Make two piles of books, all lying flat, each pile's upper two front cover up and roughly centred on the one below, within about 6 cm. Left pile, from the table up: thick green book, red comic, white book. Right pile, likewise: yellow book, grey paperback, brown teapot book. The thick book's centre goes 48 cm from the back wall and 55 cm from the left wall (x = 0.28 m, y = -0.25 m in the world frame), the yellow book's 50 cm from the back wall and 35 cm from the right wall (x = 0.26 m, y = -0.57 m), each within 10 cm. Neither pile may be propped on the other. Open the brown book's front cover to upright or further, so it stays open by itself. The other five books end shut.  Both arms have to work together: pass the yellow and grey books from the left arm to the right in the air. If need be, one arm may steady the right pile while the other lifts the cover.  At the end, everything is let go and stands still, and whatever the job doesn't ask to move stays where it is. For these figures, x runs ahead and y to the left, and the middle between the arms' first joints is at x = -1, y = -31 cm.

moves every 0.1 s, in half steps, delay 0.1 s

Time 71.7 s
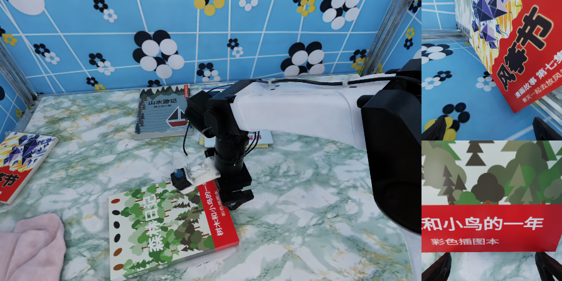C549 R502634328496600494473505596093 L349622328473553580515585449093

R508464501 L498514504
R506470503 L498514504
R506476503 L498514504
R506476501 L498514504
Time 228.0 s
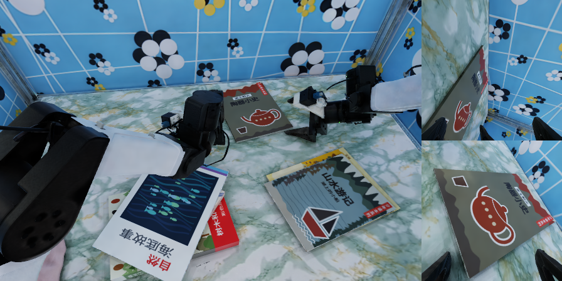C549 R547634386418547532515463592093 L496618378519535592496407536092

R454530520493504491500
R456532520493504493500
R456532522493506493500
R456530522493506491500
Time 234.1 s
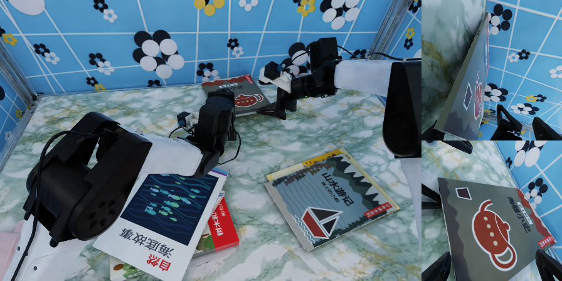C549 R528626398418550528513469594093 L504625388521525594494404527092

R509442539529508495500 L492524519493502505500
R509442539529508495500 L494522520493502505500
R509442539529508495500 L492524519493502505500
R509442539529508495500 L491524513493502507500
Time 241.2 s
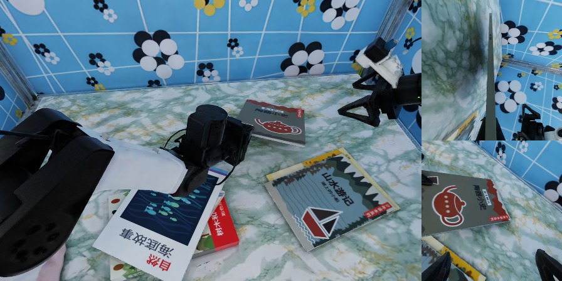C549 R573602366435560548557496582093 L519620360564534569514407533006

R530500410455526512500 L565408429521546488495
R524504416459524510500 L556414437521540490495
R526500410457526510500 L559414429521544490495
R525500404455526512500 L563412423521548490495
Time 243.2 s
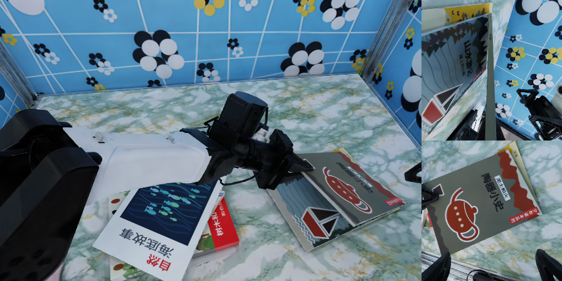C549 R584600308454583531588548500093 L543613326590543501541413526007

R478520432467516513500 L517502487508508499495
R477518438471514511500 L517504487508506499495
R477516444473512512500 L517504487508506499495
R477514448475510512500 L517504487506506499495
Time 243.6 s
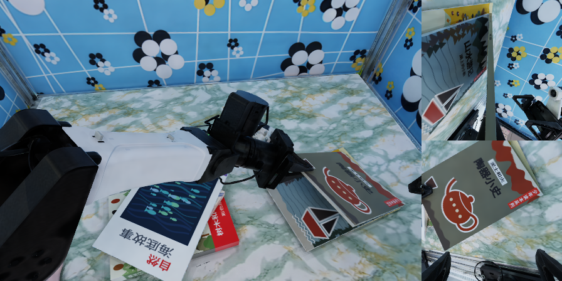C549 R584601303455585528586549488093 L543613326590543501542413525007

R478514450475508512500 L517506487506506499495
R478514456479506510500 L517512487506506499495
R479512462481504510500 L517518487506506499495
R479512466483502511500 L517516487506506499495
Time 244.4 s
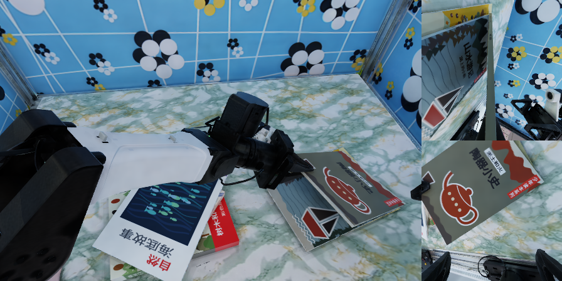C549 R584601300455586526585549483093 L544614326590543501541412523007

R481510470485502511500 L514512483504506500495
R481510470485500511500 L513510485504506500495
R479510470485500511500 L513512485504506500495
R478510472485500511500 L514512483504506500495
R478510472485500509500 L513510485504506500495
R478510472485500509500 L513510485504506500495
R478510472485500509500 L514510483504506500495
R480510472485500509500 L514510483504506500495
R480510472485500509500 L513510485502506500495
R482510474487500509500 L513510485502506500495
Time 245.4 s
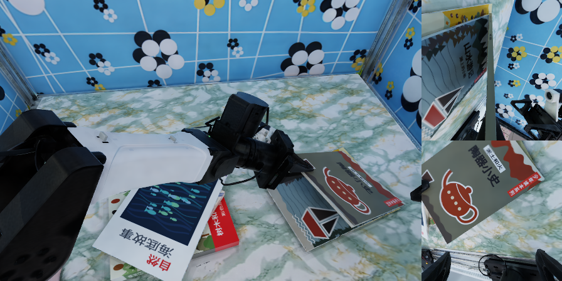C549 R583602299455586525585550482093 L544614326590543501541412523007

R484508478489500507500 L514510483504506500495
R486508479489500507500 L514510483504506500495
R486506481489500507500 L513510485502506500495
R486506481489500507500 L513510485504506500495
R486506481491500507500 L513510485504506500495
R486506481491500507500 L514510483504506500495
R486506481491500507500 L514510483502506500495
R486506481491500507500 L514510483502506500495
R486506481491500507500 L514510483502506500495
R486506481491500505500 L514510483502506500495
R486506481491500505500 L513510485502506500495
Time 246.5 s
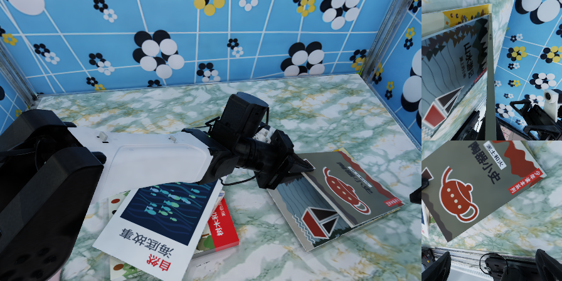C549 R582602298454586523584550481093 L544614326590543501541412523007

R487506485491500505500 L513510485
R491504487494500503500 L509508487
R491504487494500503500 L507504489
R491504487494500503500 L507504489
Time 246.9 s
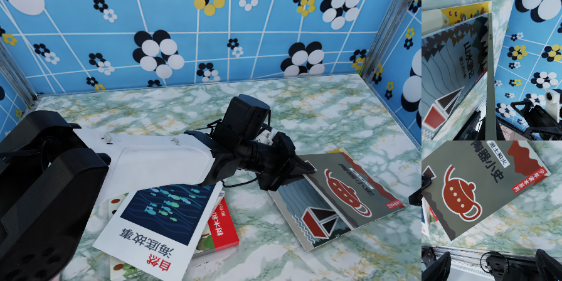C549 R582602297453586523584551480093 L544615326590543500542412522007

R491504487494500503500 L507504489
R491504487494500503500 L507510485503504506540
R493504489494500503500 L510516481507506513540
R495502493 L508520481508506519540
R496502498 L505516486514506519540
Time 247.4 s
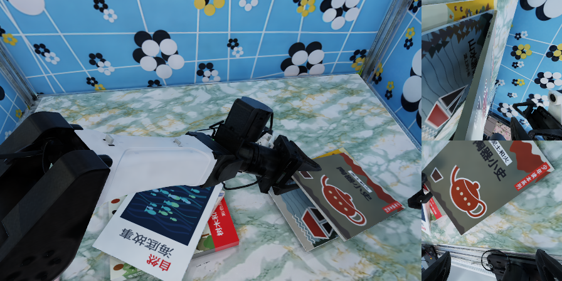C549 R581603296452585521583551479093 L545617324589546499545413522048

L503514492516506520540
L500518496516504522522
L500520496518504522506
L501522494518506524500
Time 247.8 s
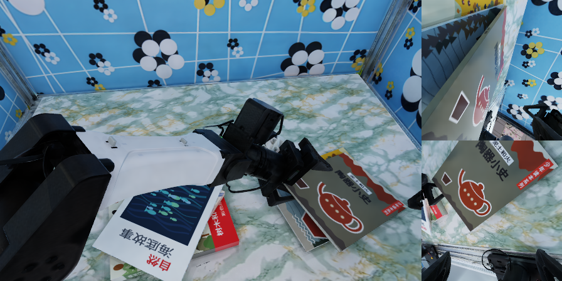C549 R581603296452585521583551479093 L545619322584554498553417517092

L499530492518506524500
L499536492518506524500
L493546489518506526500
L491552489516506526500
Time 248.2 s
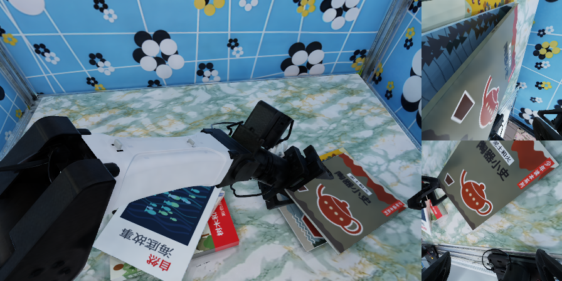C549 R581603296452585521583552478093 L545623320578562499562422511093

L483538488514506523500
L477522488512504521500
L471510487510504521500
L461510483506502525500
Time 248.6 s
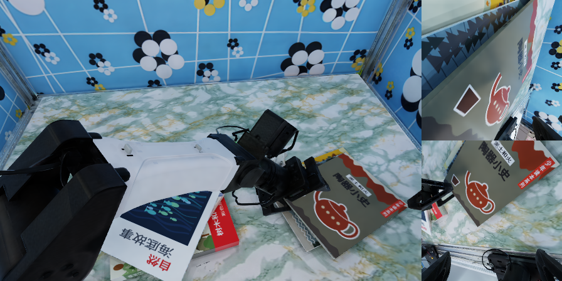C549 R581603296452585521583552478093 L544628318573568500568427506093

R484514499496500498500 L452512478503500528500
R468528497492500497500 L446514475501500530500
R456538496491500493500 L457486484500498524500
R458538500491502489500 L466458493499496516500
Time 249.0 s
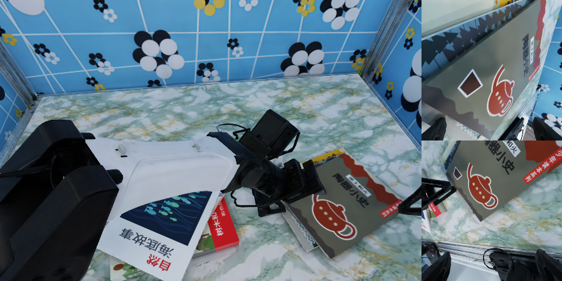C549 R577606294451586516583551478093 L541629317568573501573432505093

R463538507493506487500 L486450523494490503500
R465538509491508487500 L503442554493482491500
R465540511493510487500 L517446576492478481500
R465540513493510487500 L516470588486474479500
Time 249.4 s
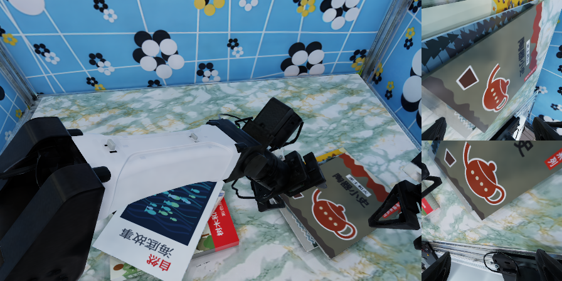C549 R568612292455589507586546476093 L541622320568574502573433510093

R480526516499510490500 L507504561485480489500
R482522519499510492500 L510516551485482491500
R482520520501510492500 L514504545487484487500
R477524514499506492500 L521488554491484483500
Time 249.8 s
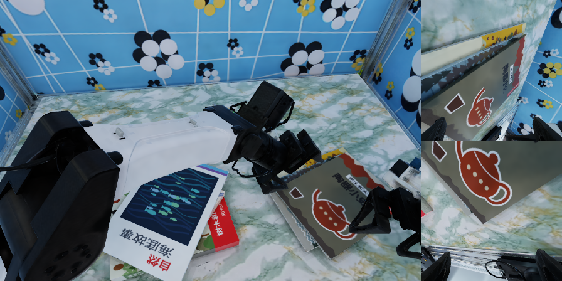C549 R563617292458591503587541472093 L543622330572569505567429523093

R485516515501506494500 L512486545495488486500
R496508518504506496500 L508488543495488490500
R502502518506506497500 L507492537495490490500
R503502514504504498500 L509494535497492492500
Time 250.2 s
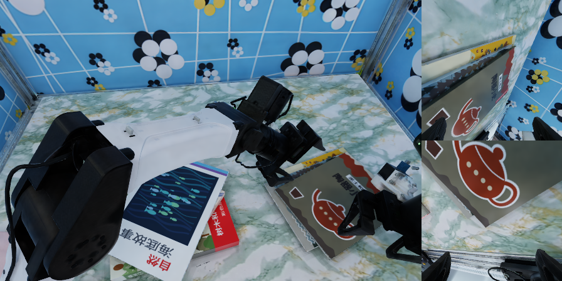C549 R561620292460592502587538470093 L546621336576565507560426530093

R503502512 L505498533497492492500
R501500510 L503500530497492494500
R501500510 L503498530499492494500
R501500510 L503496530499492494500
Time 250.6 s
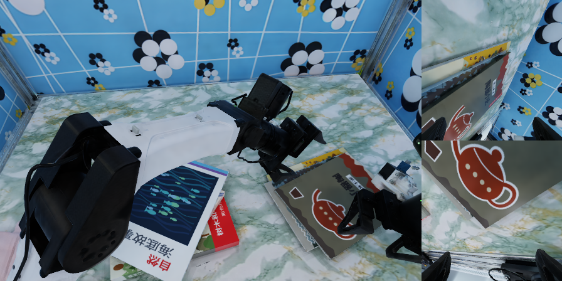C549 R561620292460592502587538469093 L547621339578562508557425534093

R501500510506500499500 L503496530499494494500
R501500510506498499500 L500496526501494494500
R501500510506498499500 L498498520
R501500512506498499500 L497500514
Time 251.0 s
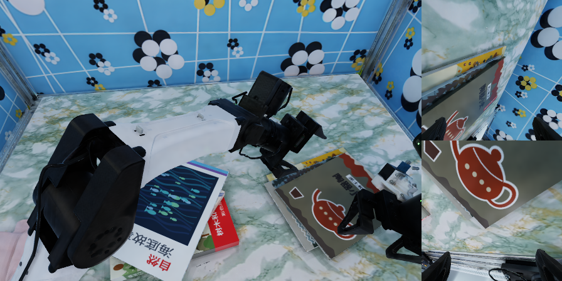C549 R561620292460592502587538469093 L549620341579560509554424537093

R501500512506500499500 L495502510
R501498512506500499500 L495504510
R501498510 L495504510
R501500510 L493506509
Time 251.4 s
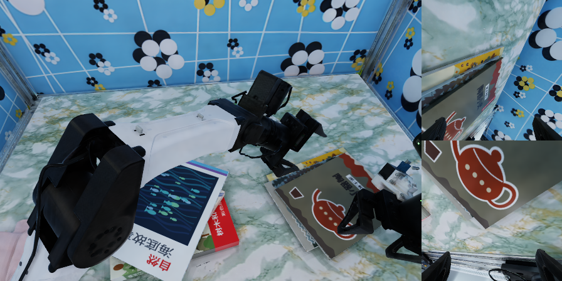C549 R561620292460592502587538469093 L549620342580560510553424537093

R501498510506498499500 L493506509
R501498510506498499500 L493506509
R501498510 L493506507
R501498510 L493506509
R501498510 L493506507
R501498510 L493506505
R501498508 L495506506
R499498506 L495506506
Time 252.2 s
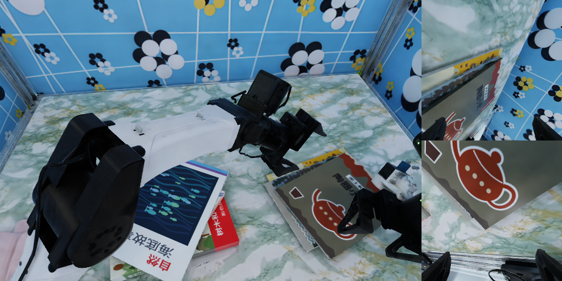C549 R561620292461592502587538469093 L549619342580559510553423537093

R500498504 L495506506
R500498504 L495506506
R500498504 L495506506
L495506506
L496506504
L498506502
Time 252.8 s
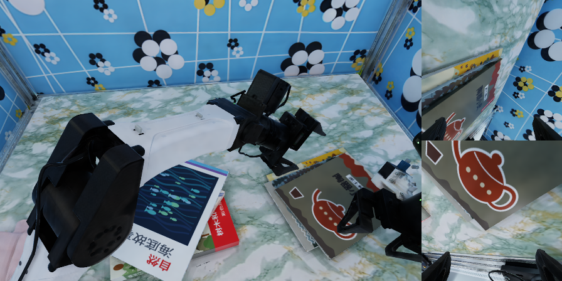C549 R561620293461592503587538470093 L548619343580559510552423537093

L498506502
L498506502
L498508502
L498508502
R503514510489498493500 L502516504
R506528519475498488500 L507528507500496502500
R508540527466498481500 L513536507
R513542533464498479500 L517536510500494502500
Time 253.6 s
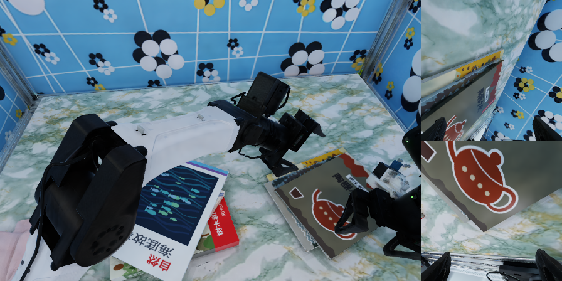C549 R561624294465593491590531469093 L549623343579560510553424538093

R513540533468500477500 L515526507502494500500
R513534531470500477500 L513510507504494498500
R512526521476500482500 L510500505506496497500
R509522511485502489500 L510506501
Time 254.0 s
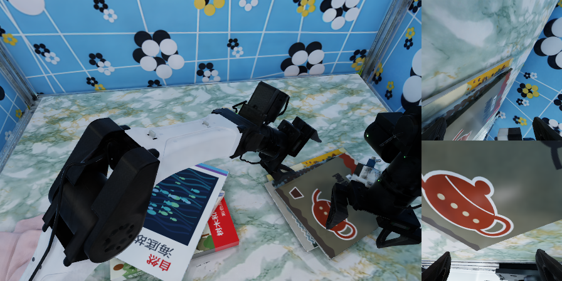C549 R561630299474593475593517467093 L549626345579560512552424539093

R508520503493504493500 L506516497
R504514500494502495500 L505518494
R502518498494502495500 L505522494
R501520494492502497500 L505524492
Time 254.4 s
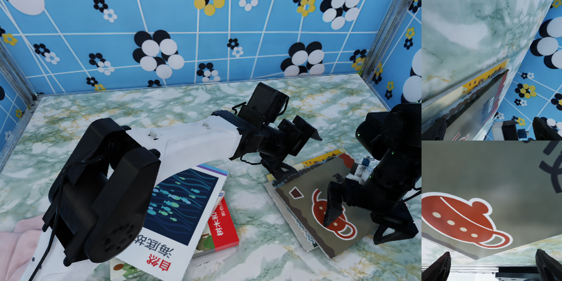C549 R562632301476594475593515467093 L550627345580559513550423538093

R501520494494502497500 L505528492
R498518496492502497500 L505528486
R496514498492502497500 L507526485
R496510500492502499500 L508524483
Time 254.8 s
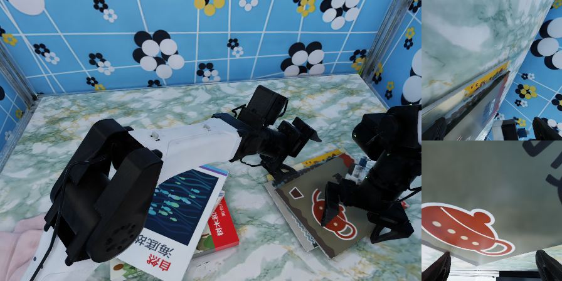C549 R562634302477594475593514467093 L550628346580558514550422538093

R500506500494502499500 L508524481497500506500
R500502500494502499500 L506524480497500506500
L506524480497500508500
L504524480497500508500
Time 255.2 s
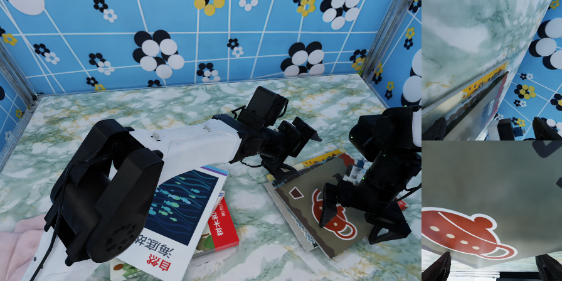C549 R561635302477594474593514467093 L550628346581557514549421538093

R502502498494502499500 L504524480495500508500
R502502498494502499500 L504524480495500508500
R500500496 L504524480495502508500
R500500496 L504524480497502508500
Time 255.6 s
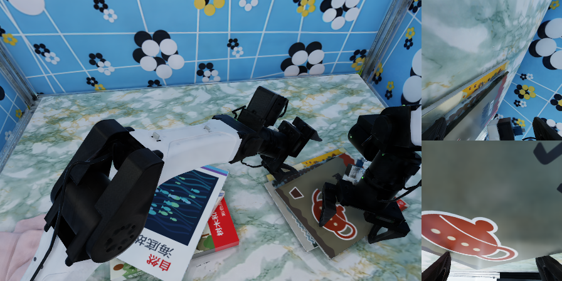C549 R561635302477594474593514467093 L550628346581557515549421538093

R502500496 L504524480497500508500
R502500496 L504524480497502508500
R502500496 L504524480497502508500
R502500496 L504524480497502508500
R502500496 L504524480497502508500
R502498496 L506524480497502508500
R500498496 L504524480495502506500
R500498496 L504522480495502506500
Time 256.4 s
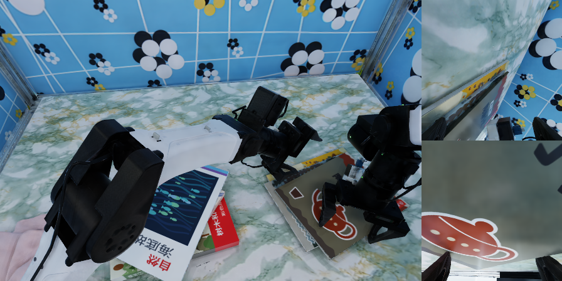C549 R561635302477594473593513467093 L551628346581557515549421538093

R500500496 L502524480495502506500
R502500496 L502524480495502506500
R502500496 L502524480495502506500
R500498496 L502524480495502506500
R500498496 L500524482495502508500
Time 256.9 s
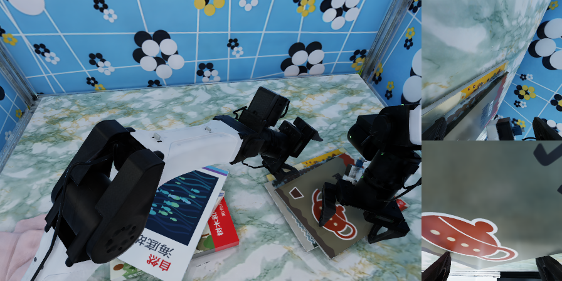C549 R561635302477593473593513466093 L551628346581557516549421537093

R500498496 L500524482493502507500
R502498496 L500524480493502505500
R502498496 L500524482493502505500
R502498496 L500524482493502507500
R495498506 L500524482493502507500
R491498513 L500524482493502507500
R486500523500502500500 L500524482493502505500
R481500530 L500524480493502505500
R481500538512500503500 L500524482493502505500
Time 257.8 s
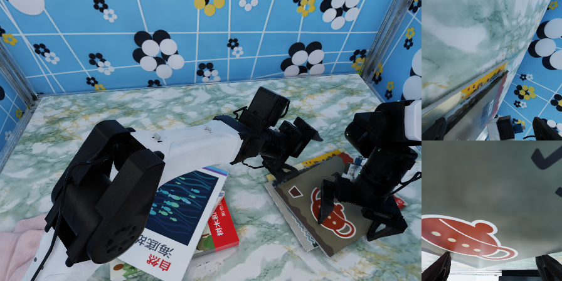C549 R561635304478593471593512465093 L551628346581557516549421537093

R480502542518498506500 L500524482493502505500
R479500550523498510500 L500524480493502505500
R474500562529496513500 L500524480493502505500
R475498560527496512500 L500524480493502505500
R475496558527496512500 L500524480493502505500
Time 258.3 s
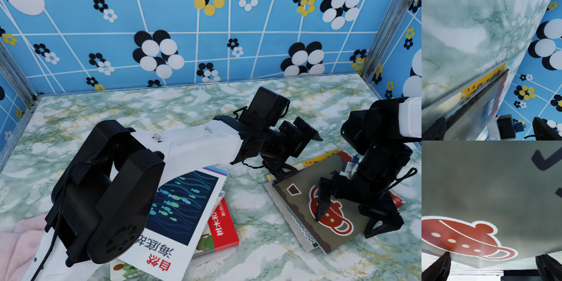C549 R560635305478593471593510465093 L551628346580557516549421537093

R475490558527496512500 L500524480493504505500
R475482556527496510500 L500522478493504505500
R475474556527496510500 L500522478493504505500
R475468556527496512500 L500522478493504505500
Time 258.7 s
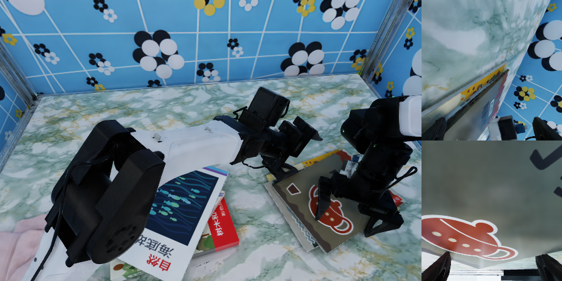C549 R560634305479593471593510465093 L551628347580557517549421537093

R475460556527496512500 L500522478491504505500
R475454556527496512500 L502522476491504505500
R473448558533496515500 L500522476491504505500
R473446558537496515500 L500522476491504505500
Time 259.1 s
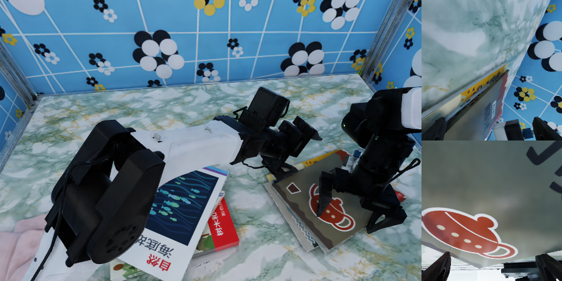C549 R560630306479593470593510465093 L551628347580557518549421537093

R473446558539496517500 L502520476491506505500
R471446558538496519500 L502522476491506505500
R473460554534496519500 L502520474491506505500
R473472552531496517500 L502520474491506505500
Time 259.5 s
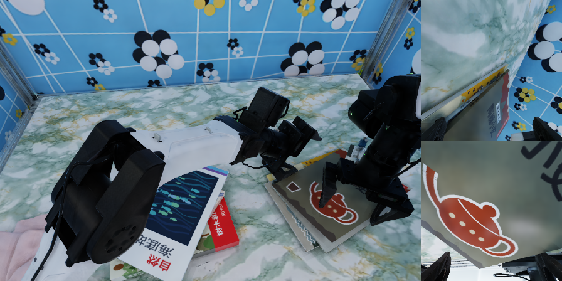C549 R559624307478594476593513465093 L551628347580557518549421537093

R475482550529496517500 L502520476491506505500
R475486550527496516500 L502520474491506505500
R475486550527496516500 L502520474491506505500
R475486550527496516500 L502520476490506505500
R475486550527496516500 L502520474490506505500
R475486550527496516500 L502520476490506505500
R476486548527496516500 L502520474491506505500
R476488548527496516500 L502520476491506505500
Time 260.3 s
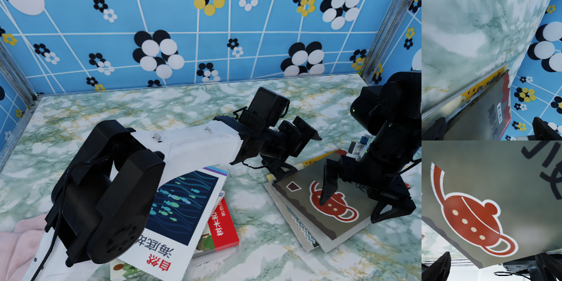C549 R559622307477594477593514466093 L551628347580557518549421536093

R476490548525496514500 L502520474490506505500
R478492548525496514500 L502520474490506505500
R478494546523496514500 L502520474490506505500
R478496546523496514500 L502520474490506503500
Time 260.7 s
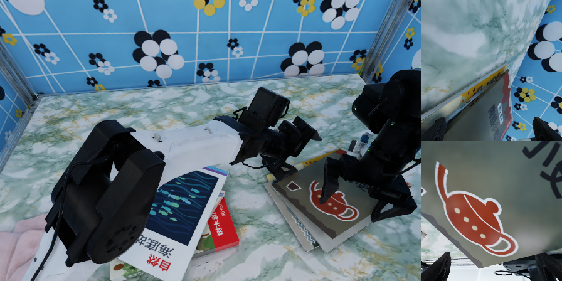C549 R559621308476595478593515466093 L550628347580558518549421536093

R478496546523498514500 L502520474490506503500
R475480552529498515500 L502520474490506505500
R471464558533498517500 L502520474490506505500
R468446561536498521500 L502520474490506503500
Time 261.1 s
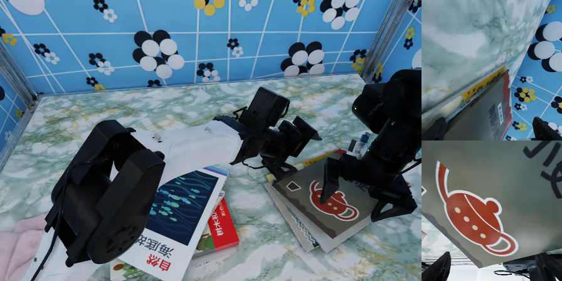C549 R559621308476595478593516467093 L550628347580558518549421536093

R466438563538496521500 L502520474490506505500
R466438563538496523500 L502520474490506503500
R466442563536496523500 L502520474490506503500
R466446563536496521500 L502520474490506503500
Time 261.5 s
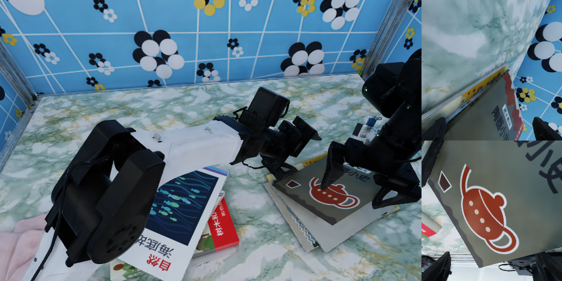C549 R557612311472595487592523468093 L550628347580558518549421536093

R466450561534496521500 L502520474490506503500
R466452561534496521500 L502520474490506503500
R466456561532496519500 L502520474490506503500
R467460559528496519500 L498520482490506503500
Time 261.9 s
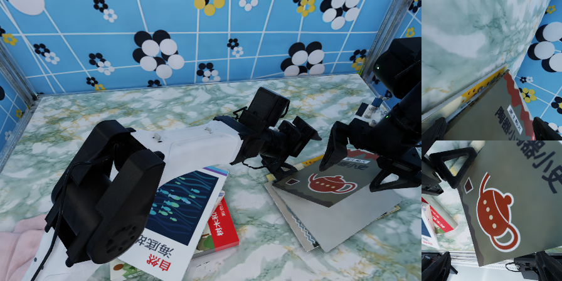C549 R555604315466594496590531471093 L550628347580558518549421536093

R467464557527496516500 L495520490490506503500
R467470557525496514500 L488520499490506503500
R467478555523498514500 L483520513490506503500
R467486557517498512500 L476520524490506503500
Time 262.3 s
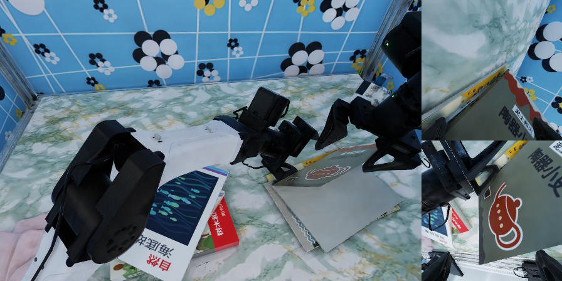C549 R551596321460591506588541475093 L550628347580558517549421536093

R467492557513500509500 L467520537492504503500
R467500555507502507500 L449496536496500504500
R472510548504502504500 L435470530
R479512536 L423454531499496506500
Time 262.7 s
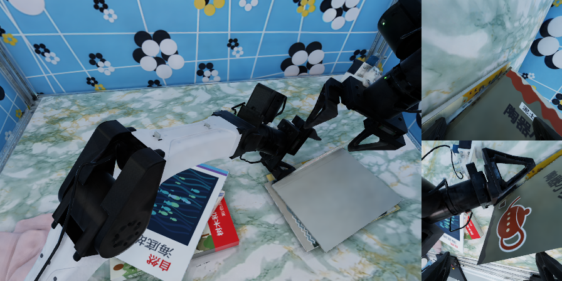C549 R546592329454588514586548481093 L550629347581558511550422537093

R483506533500506500500 L410436518499494506500
R481504534502506500500 L402420513504492502500
R481508532 L407406510508494499500
R481514536500506502500 L415390508515494493500
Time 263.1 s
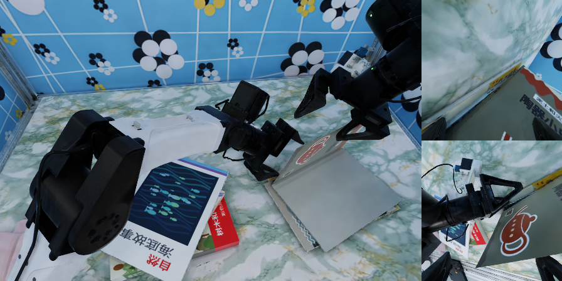C549 R543591335453586517585550482093 L538630344577564506555429543093

R481516538500506502500 L421376509521496488500
R481516536502506502500 L425372507523496486500
R481514538504504502500 L427368510524498484500
R478512542506504503500 L427372512524496484500
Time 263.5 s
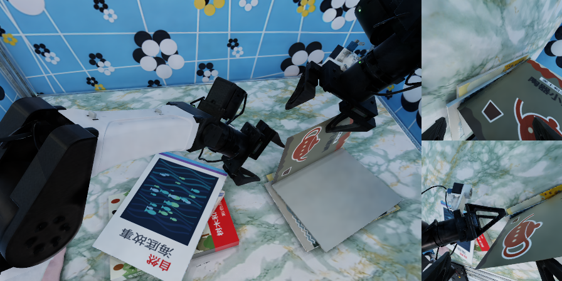C549 R540591340451585519584552483093 L526624339575566505557431545093

R478512542504504502500 L425382507523496486500
R478516544504506502500 L423386503521496488500
R478520542504506502500 L422386501521498488500
R480522540504506502500 L424388501521498488500
